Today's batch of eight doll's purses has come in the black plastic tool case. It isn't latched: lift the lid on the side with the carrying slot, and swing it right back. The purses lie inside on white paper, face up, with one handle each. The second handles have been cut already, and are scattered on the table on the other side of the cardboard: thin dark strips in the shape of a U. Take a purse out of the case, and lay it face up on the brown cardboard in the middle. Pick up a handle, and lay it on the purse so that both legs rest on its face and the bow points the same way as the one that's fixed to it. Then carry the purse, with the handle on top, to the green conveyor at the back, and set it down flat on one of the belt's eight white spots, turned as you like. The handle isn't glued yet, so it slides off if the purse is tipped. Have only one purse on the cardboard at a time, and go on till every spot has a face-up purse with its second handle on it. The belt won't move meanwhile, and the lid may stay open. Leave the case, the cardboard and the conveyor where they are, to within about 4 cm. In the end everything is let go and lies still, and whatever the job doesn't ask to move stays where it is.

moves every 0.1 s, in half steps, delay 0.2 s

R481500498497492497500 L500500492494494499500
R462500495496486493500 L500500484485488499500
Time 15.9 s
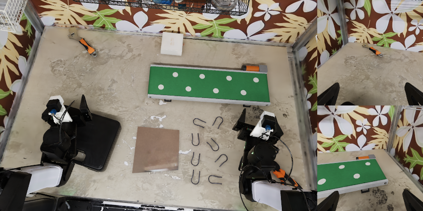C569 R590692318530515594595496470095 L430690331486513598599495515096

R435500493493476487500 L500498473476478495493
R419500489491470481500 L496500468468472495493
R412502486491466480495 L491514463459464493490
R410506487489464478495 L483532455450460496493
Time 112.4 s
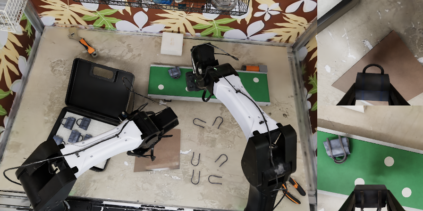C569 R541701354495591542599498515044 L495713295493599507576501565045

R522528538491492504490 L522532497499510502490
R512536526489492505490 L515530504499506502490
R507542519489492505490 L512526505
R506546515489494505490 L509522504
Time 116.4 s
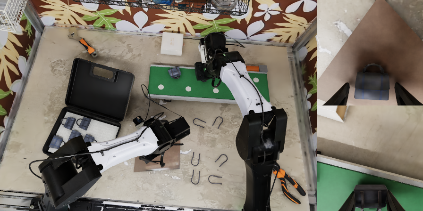C569 R550711368492592538598501518047 L502722293491599506581503558067

R500504500500500500511 L475420506501490498500
R500484498500500500505 L449428508503484495500
R500466498 L427440512503476495500
R499444488498494500500 L410462511501470496493
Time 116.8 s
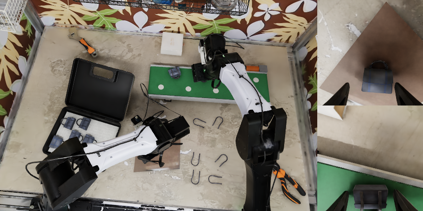C569 R550712367492592538598501518067 L499717292490599505581505559067

R498426476498488500500 L405478507500470498493
R495444446491474498500 L411482507501470498490
R493452421489462498500 L417480508503472495493
R492454409489452498500 L421478513505470495500
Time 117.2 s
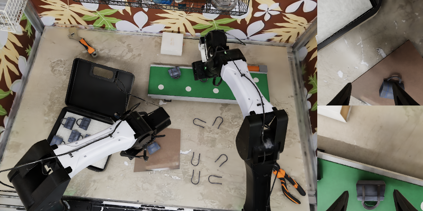C569 R549708366492593536598501522067 L485713294489599504572506569059

R490458406491448498500 L421480515505470495500
R489464410493446498493 L421484515505470495500
R488470408491444496493 L419486513507472494500
R486472407491444496486 L419486513507472494500
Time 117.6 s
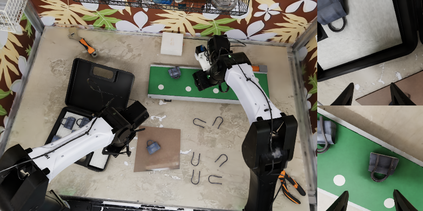C569 R549706354487596526591501542066 L470712296488599501560507580054

R483472405493442496486 L419486515507474494500
R484480401493442496490 L422490517507476494500
R482488401493442496500 L421494515505478497500
R479506406493444496500 L427506513505480497500
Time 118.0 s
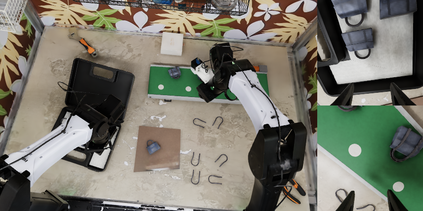C569 R550706342485597517578501563048 L455712297488599500545506589054

R479522413495448495500 L436516516505484497500
R481534422497454495500 L462512513507492496500
R483532438499460496500 L487502513509498496500
R484516461504468499500 L501492514509502496500
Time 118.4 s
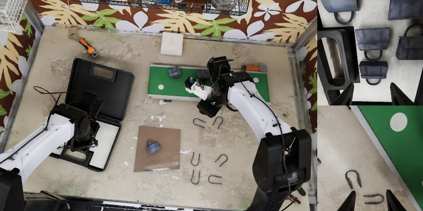C569 R549710328486599506559503580046 L442714298488599497532507594054

R488510476506476501500 L505490511507502496500
R490508484508482500500 L504490507507502496500
R490508484506486501500 L504490507507502496500
R490504486506490501500 L503490505505502497500
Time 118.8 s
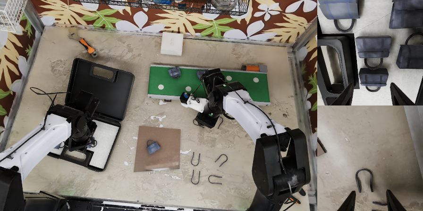C569 R548718321487599502547505588046 L441715299489599498531506595054

R491502490506492501500 L503494503
R494500491504494501500
R494500491
R493504489
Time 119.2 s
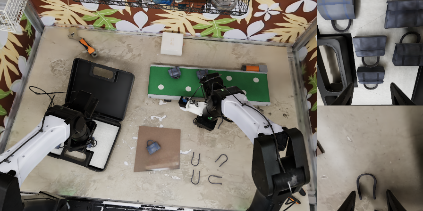C569 R547721320487599503544503590046 L441714300489599501532503595054

R495510487
R496508484
R496504484
R496502484
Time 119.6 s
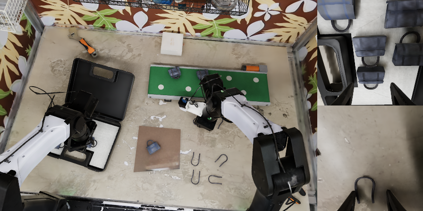C569 R547722321487599505543502590046 L441714300490599501533503594054

R496502484
R496502483
R496500484
R497498486
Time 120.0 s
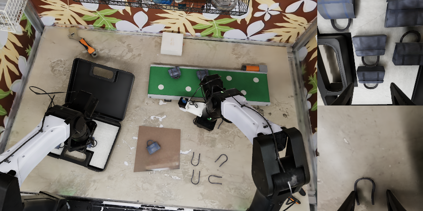C569 R547723321487599505543501590046 L441714300490599500533503594054

R497500486
R497498488
R498498492
R499498494
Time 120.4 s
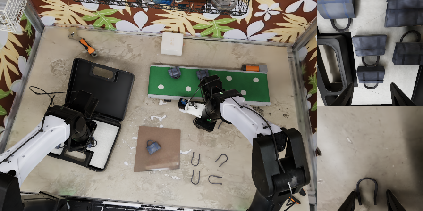C569 R547723320487599505542501591046 L441714300490600500533503594054

R501498494
R501498494
R501498494
R499500496
R500500498
hold
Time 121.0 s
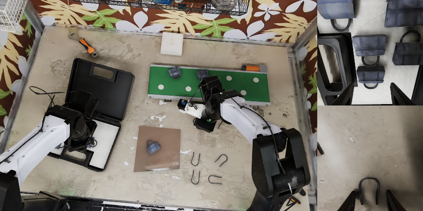C569 R547723319487599504542502591046 L441714300490600500533503594054

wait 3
R500500500500502500493
R500502500500502500493
R500500502502502500486
R501500504502500500486
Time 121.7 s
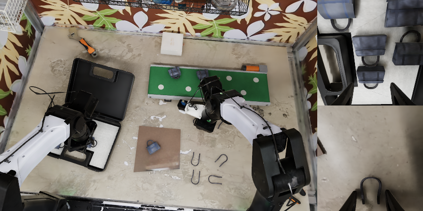C569 R547723319487599503542503591041 L441714300490600500533503594054

R501500504502500500486
R501500504502500500489
R499482504502500500486
R499464504502500500493
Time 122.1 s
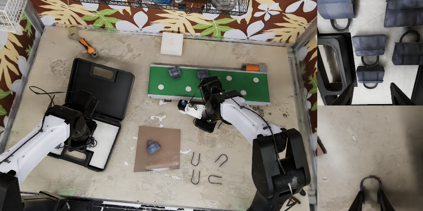C569 R547723319487599503542503591026 L441714300490600501533503594054

R482450494501506498493
R465436492503514497493
R441442487505522497490
R435454485505528495490
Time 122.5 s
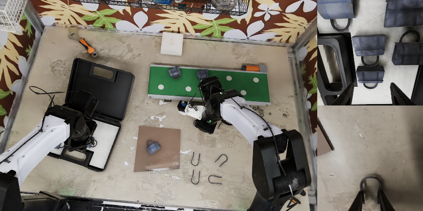C569 R546721316488599500543505590026 L441714300490600501533503594054

R434470481504534493490
R436474483504538491490
R435474485506540490490
R434472489506540492490
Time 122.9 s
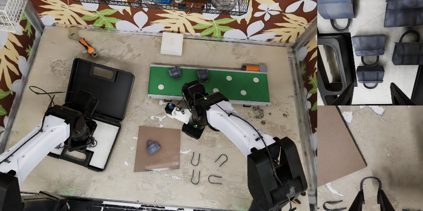C569 R534717309490599499550506586026 L441714300490600501533503594054

R434474489506542492490
R433480487504542491490
R433486485502542491490
R432496482500542490490
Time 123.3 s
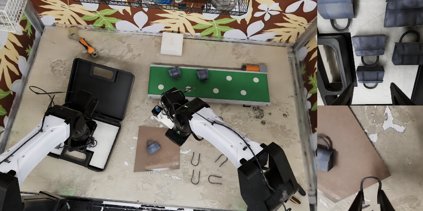C569 R520712303493600500564505576026 L441714300490600501533503594054

R438506480499540488490 L500506500
R444510483500538490490 L500510500
R459510493502532491490 L500512500
R467510500502528491490 L500518500500498500500
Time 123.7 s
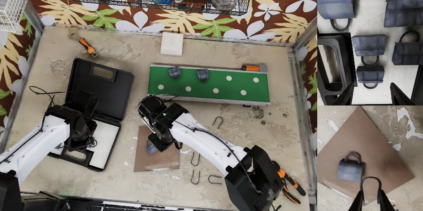C569 R509712297495600498574505567026 L441714300490600501533503594054

R470510505504524493490 L500522498
R469510508505520495490 L497524497
R475510506505516495490 L496526493
R482512512507512494490 L496530491
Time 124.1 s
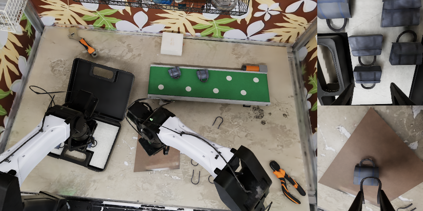C569 R503713293497600496582504558026 L442714301491600502533501595054

R490516519507508496490 L498532490
R495518522507504496490 L496532491
R495520524507504496490 L496530493
R495522524507502496490 L497532495
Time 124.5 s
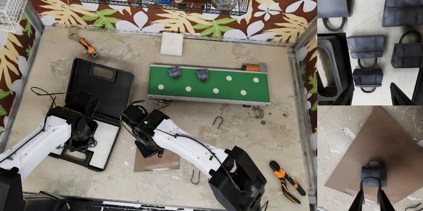C569 R501714292498600496584504553026 L442717301491600502533501595054

R495522524508502498490 L496530493
R495518524510502498490 L496526493
R495516522510502498490 L497520495
R499516521507502496490 L497516495
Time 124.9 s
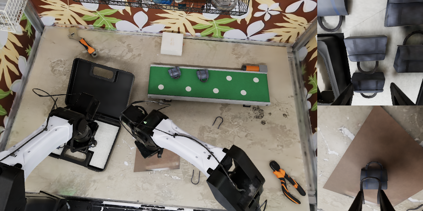C569 R501715292499600495585504553026 L442719301491600501533502595054

R499516521507500496490 L496516493
R498514519507500496490 L496516491
R498514519507500496490 L496512491
R498512517508500498490 L497506495
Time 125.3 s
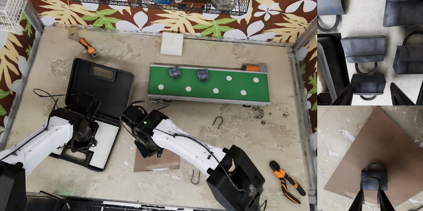C569 R501715292499600496585503553026 L442720301491600502533502595054

R497506515
R498500511
R499500504
hold
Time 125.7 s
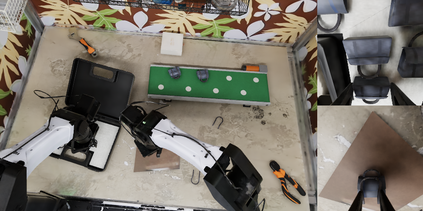C569 R500717294500600499585501553026 L442721300491600501533502595054

hold
hold
hold
R501500498498500499514
hold
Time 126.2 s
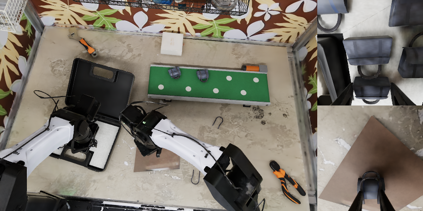C569 R500717295500600500585500553026 L442721300490600501532502595054

R502498500498500499537 L500500498500500502493
R502498500498500499527 L500500500500500502493
R502498500502500501514 L500500500500500500486
R500498500505500505500 L500500500500500500487
